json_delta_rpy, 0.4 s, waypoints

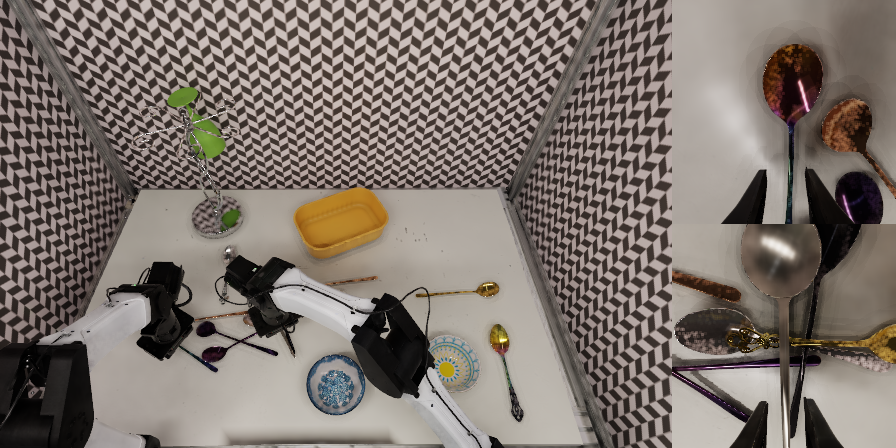R 295 89 40, 13 5 -99, 47 -88 2, 27. L 257 322 26, 8 14 -99, 88 -48 0, 29. Camera -88 -41 889, 62 0 -78, 0 -100 0

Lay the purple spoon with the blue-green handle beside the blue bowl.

{"right": {"position": {"x": 2.8, "y": 4.3, "z": -13.4}, "rotation": {"roll": 0.3, "pitch": -0.2, "yaw": 0.4}, "grip": 0.30}, "left": {"position": {"x": 3.7, "y": 2.1, "z": -13.0}, "rotation": {"roll": 0.1, "pitch": -0.4, "yaw": -1.2}, "grip": 0.30}}
